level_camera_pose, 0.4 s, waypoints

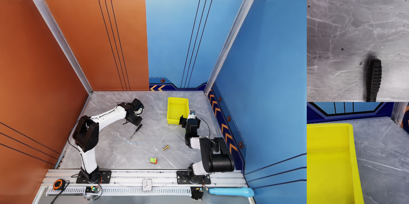R 264 777 505, 21 34 92, 98 -4 -21, 94. L -136 801 485, 9 97 24, 86 5 -50, 53. Camera 881, -1 76 65, 100 1 0
R566694376521534592598496479094 L466700371509597524586505450053

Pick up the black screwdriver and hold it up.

L468703368508599513584500445051
